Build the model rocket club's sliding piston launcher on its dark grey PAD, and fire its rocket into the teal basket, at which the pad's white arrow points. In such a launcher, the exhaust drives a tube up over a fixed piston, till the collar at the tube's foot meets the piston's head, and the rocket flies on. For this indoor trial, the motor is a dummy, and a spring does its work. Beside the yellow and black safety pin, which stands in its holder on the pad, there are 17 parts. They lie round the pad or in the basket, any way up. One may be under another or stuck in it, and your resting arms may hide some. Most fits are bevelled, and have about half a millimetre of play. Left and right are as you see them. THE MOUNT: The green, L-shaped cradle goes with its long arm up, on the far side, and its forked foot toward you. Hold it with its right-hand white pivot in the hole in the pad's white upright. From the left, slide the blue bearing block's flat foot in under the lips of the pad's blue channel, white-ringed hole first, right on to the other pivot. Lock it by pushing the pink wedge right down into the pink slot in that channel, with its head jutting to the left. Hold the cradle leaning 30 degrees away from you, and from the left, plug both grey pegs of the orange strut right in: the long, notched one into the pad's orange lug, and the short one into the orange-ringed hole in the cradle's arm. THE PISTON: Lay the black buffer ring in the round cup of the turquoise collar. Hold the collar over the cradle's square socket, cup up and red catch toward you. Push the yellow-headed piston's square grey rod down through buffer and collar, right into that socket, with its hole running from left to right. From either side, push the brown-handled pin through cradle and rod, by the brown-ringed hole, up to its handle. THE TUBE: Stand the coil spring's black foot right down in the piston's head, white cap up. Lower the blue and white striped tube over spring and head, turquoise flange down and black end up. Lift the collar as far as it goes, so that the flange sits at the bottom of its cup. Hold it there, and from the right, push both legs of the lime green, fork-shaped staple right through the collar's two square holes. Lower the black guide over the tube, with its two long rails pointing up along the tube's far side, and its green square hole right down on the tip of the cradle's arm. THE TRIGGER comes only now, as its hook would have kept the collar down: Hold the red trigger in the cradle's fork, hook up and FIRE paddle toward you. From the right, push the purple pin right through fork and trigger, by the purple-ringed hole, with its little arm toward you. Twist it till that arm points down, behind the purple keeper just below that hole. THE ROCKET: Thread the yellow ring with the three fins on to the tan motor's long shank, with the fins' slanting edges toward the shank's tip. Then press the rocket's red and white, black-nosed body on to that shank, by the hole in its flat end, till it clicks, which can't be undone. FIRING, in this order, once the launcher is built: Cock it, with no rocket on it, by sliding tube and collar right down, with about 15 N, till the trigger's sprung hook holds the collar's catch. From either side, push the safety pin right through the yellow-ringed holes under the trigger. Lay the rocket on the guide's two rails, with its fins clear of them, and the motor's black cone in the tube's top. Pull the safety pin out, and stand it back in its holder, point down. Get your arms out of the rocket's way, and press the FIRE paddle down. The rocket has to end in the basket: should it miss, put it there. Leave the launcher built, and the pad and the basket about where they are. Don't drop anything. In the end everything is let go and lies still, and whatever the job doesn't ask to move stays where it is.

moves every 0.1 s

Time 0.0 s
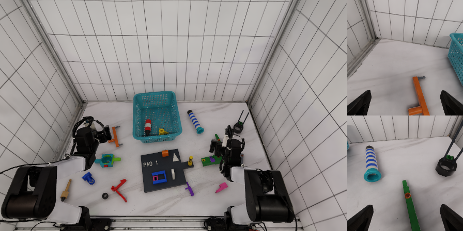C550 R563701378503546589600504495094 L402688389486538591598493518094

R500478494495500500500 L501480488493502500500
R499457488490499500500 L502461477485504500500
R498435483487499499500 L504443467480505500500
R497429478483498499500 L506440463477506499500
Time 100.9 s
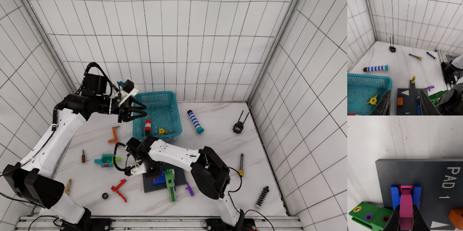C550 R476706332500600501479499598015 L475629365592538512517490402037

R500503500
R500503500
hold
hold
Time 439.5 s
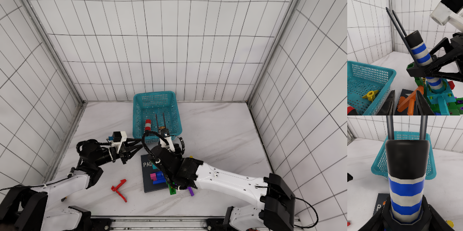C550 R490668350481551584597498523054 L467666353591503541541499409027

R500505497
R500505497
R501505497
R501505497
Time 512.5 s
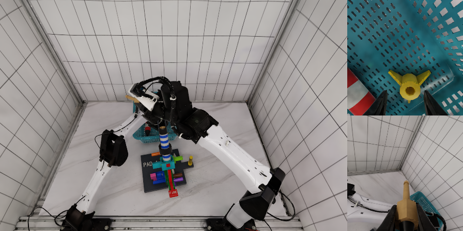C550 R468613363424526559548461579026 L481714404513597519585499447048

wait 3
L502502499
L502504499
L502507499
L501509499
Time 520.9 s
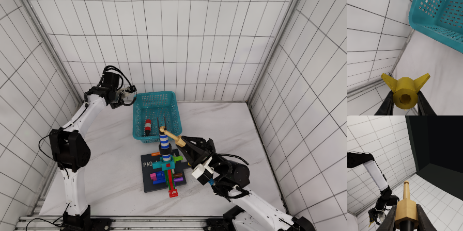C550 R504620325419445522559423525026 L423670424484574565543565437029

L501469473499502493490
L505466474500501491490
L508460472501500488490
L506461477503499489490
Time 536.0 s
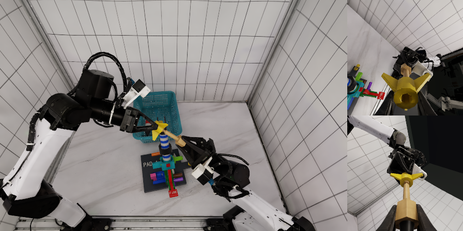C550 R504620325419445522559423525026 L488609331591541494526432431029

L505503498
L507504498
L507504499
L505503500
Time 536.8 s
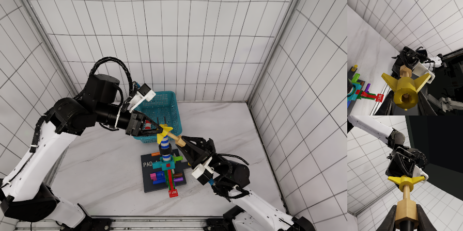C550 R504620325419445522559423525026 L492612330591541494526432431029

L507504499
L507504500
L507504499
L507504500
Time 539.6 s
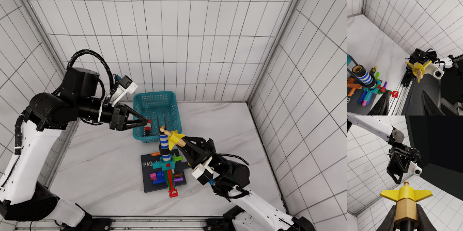C550 R504620325419445522559423525026 L478609337588546509536445425042

L468518510513496511500
L464517507515496513500
L468516506512496512500
L465517505513496514500
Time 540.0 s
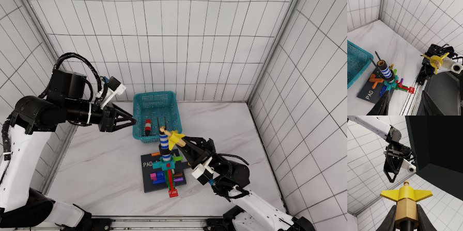C550 R504620325419445522559423525026 L469611340584551520545458421042

L463521505513496516500
L467521505510496515500
L465522504510497516500
L463523505510497518500
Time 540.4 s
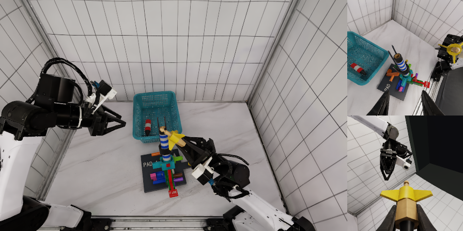C550 R504620325419445522559423525026 L458616342574558533554477419042

L468522505507497516500
L468523508506496518500
L466525512506495520500
L470524511504495517500
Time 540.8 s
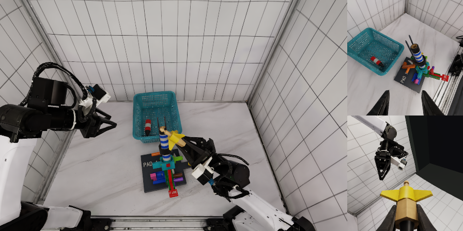C550 R504620325419445522559423525026 L448621345562565543561493421042

L470525517502493518500
L471524522501492518500
L473522523500492517500
L475525531498490516505
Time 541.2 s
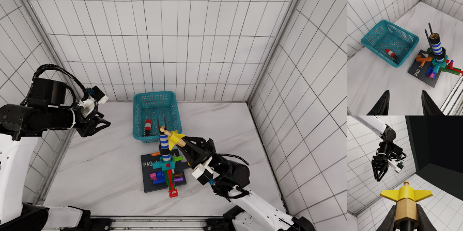C550 R504620325419445522559423525026 L441625350548572550568505427043

L478527538497488515505
L479527541497487514500
L482526545497485513500
L485524547498484511500
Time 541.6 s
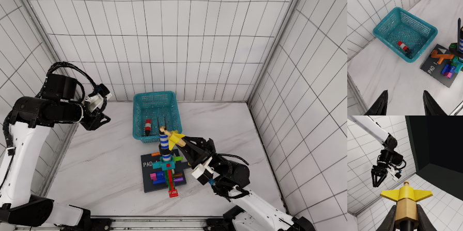C550 R504620325419445522559423525026 L435632362532578553575514435046

L488522549498483510500
L491516537499487507500
L496513537501487505500
L499511538503485504500
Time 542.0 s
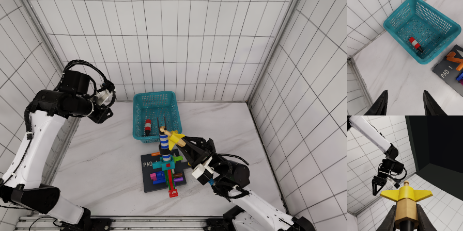C550 R504620325419445522559423525026 L433638373519581556581519445046

L502513545503483503500
L501513538501486503500
L503514539502485502500
L505513538504485501500
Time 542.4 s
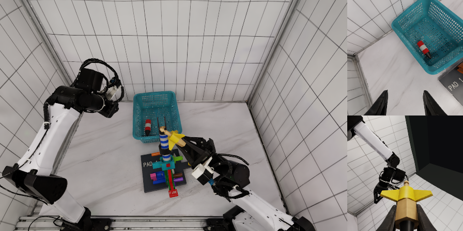C550 R504620325419445522559423525026 L435643384510581558587522455046

L510513542505483501500
L507511535504486500500
L508514536504486500500
L510516535505485500500
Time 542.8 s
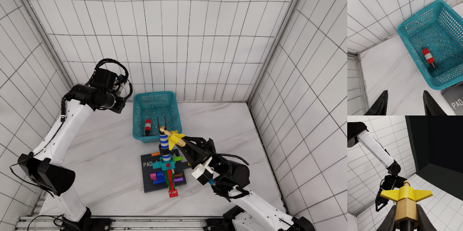C550 R504620325419445522559423525026 L439647393502579562591524467046

L514518540506483500500
L512516532504486500500
L511519531505486499500
L511520530506485499500
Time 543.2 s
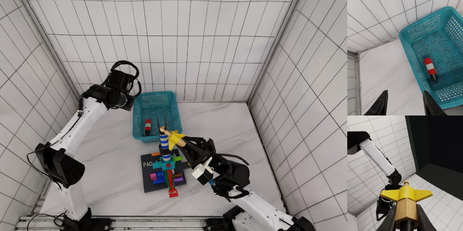C550 R504620325419445522559423525026 L444653401497577564594524476046

L516523534507483498500
L514523528505487499500
L515527527505487499500
L513526525506486499500
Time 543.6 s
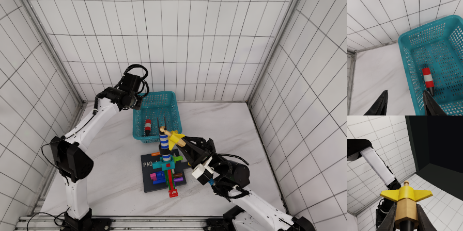C550 R504620325419445522559423525026 L450659409490573568597523490046

L517529528507484498500
L514527522505488499500
L514530520504488499500
L512530517505488499500
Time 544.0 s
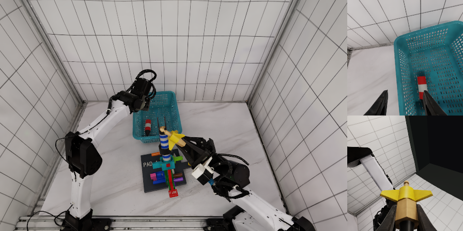C550 R504620325419445522559423525026 L455667414486570570598522498046

L515536519506487498500
L512533515504490499500
L511539511501491500500
L508543508500492500500
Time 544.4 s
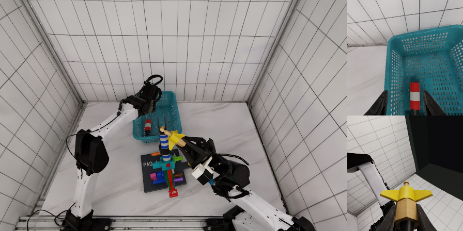C550 R504620325419445522559423525026 L461675418482567572598518508046

L509550507499492500500
L507545505498494501500
L502550499494496502500
L498553494491498502500
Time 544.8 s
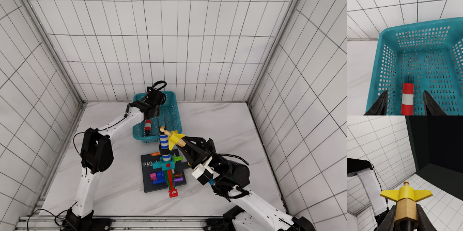C550 R504620325419445522559423525026 L464685419481568571598516511046

L495556491489500501500
L497551492489501501500
L498547492489502501500
L498542492490501500500
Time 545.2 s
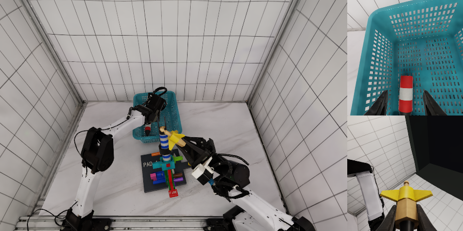C550 R504620325419445522559423525026 L465695417483573566598516508046

L495542491490501501500
L494541491490501501500
L493537492491501501500
L493533494492500501500
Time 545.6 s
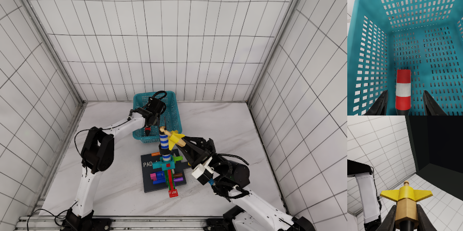C550 R504620325419445522559423525026 L465701414485577562599515505046

L492530495492500502500
L492528495493500502500
L492530494492500502500
L491532493492500503500
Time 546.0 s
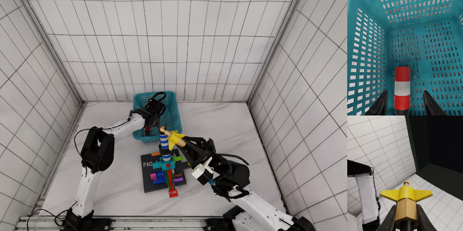C550 R504620325419445522559423525026 L465703414486578561599514504046

L492528494492500503500
L492526495493500503500
L491524496494499503500
L491524496494499504500
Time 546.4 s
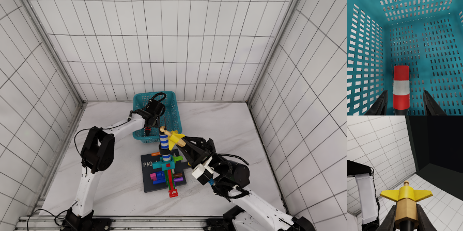C550 R504620325419445522559423525026 L465704413487579560599513503046

L491523496494499504500
L491523496494499504500
L492520496495499503500
L493513496496500503500
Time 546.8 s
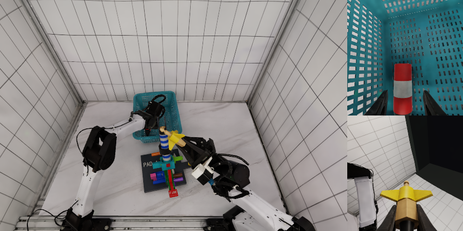C550 R504620325419445522559423525026 L464709413486581557599515504046

L496505496497500502500
L499501498
hold
hold
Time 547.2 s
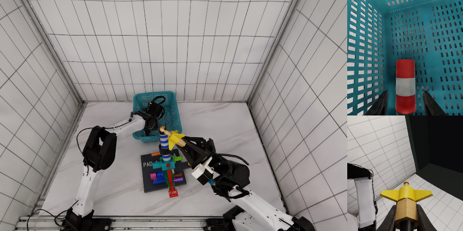C550 R504620325419445522559423525026 L462711412484582555598517503046

L502497502
L502496502
L502496502
L502496502
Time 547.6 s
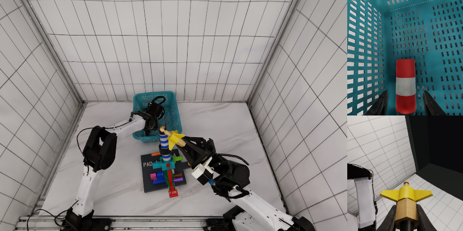C550 R504620325419445522559423525026 L462711411484582554598517503046

L502496502
L502497502
L501498501
hold
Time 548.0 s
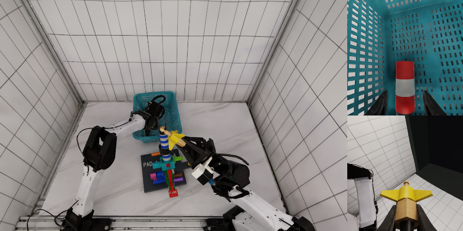C550 R504620325419445522559423525026 L463710412484582555599517504047

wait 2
L499507504
L497512508
L496516510
L496512510
L497507511
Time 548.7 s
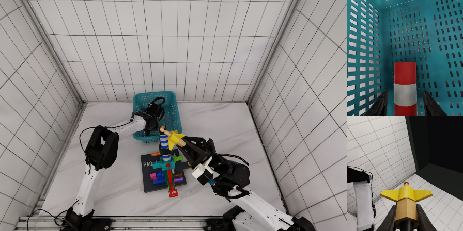C550 R504620325419445522559423525026 L461715413483583553598518503047

L499503511
L500503512503500499500
L499505511
L498507510
